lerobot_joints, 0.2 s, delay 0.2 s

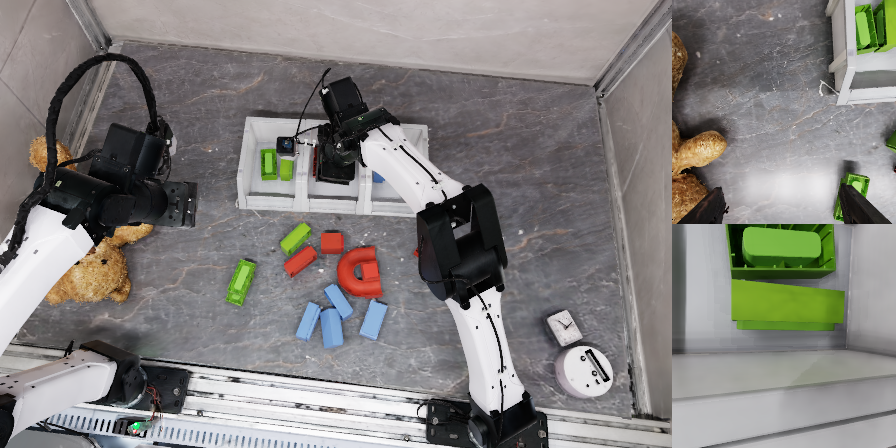R joints 33 138 114 -41 -10 -62, 462 23 45, 26 37 -89, 95 6 30, 63. L joints -14 70 59 -55 -6 -13, 281 251 172, 42 0 -91, 0 -100 0, 72. Camera -28 -41 878, 39 3 -92, 11 -99 2
{"right_j1.pos": 33.3, "right_j2.pos": 137.8, "right_j3.pos": 113.9, "right_j4.pos": -41.0, "right_j5.pos": -9.6, "right_j6.pos": -62.5, "right_grip.pos": 67, "left_j1.pos": -13.7, "left_j2.pos": 69.7, "left_j3.pos": 58.9, "left_j4.pos": -54.6, "left_j5.pos": -6.2, "left_j6.pos": -13.0, "left_grip.pos": 76}

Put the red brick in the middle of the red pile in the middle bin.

{"right_j1.pos": 33.4, "right_j2.pos": 137.3, "right_j3.pos": 110.8, "right_j4.pos": -36.4, "right_j5.pos": -8.1, "right_j6.pos": -62.5, "right_grip.pos": 66, "left_j1.pos": -13.7, "left_j2.pos": 69.7, "left_j3.pos": 58.9, "left_j4.pos": -54.6, "left_j5.pos": -6.2, "left_j6.pos": -13.0, "left_grip.pos": 75}
